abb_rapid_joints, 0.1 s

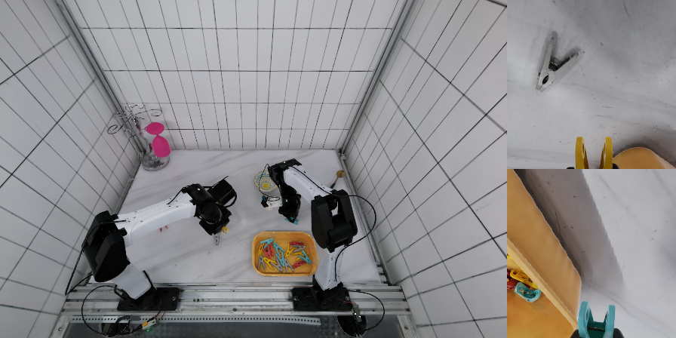R joints 21 109 86 -85 5 -48, 266 -219 104, -25 -20 -95, 92 -36 -17, 17. L joints -47 95 74 -60 2 -93, 224 56 119, 9 -16 -98, 71 -69 17, 16. Camera -134 -63 887, 64 0 -77, 0 -100 0
T_ROB_R: MoveAbsJ [21.0,108.6,85.8,-85.2,5.0,-48.1], vmax, fine, tool0;
T_ROB_R: g_MoveTo 16.9;
T_ROB_L: MoveAbsJ [-47.0,94.6,74.0,-59.8,2.3,-92.9], vmax, fine, tool0;
T_ROB_L: g_MoveTo 16.0;

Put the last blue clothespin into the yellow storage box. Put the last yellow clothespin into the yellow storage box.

T_ROB_R: g_MoveTo 0.0;
T_ROB_L: MoveAbsJ [-52.7,96.7,74.7,-54.5,1.4,-96.2], vmax, fine, tool0;
T_ROB_L: g_MoveTo 0.0;
